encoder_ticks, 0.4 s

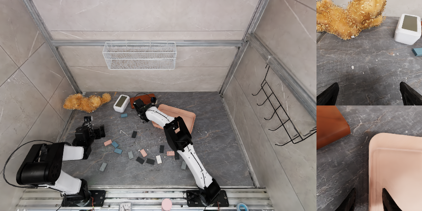R joints 38 146 122 -48 39 47, 501 -43 34, 59 -34 -74, -33 -93 16, 41. L joints 4 88 19 42 -2 -1, 375 335 64, 88 9 -46, 11 -99 1, 92. Camera -129 -61 870, 65 0 -76, 0 -100 0
2483,3704,3440,1507,2493,2581,41,2099,3049,2266,2521,2027,2038,92

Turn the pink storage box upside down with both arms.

2481,3705,3438,1512,2491,2578,0,2054,2975,2274,2437,2011,1969,80
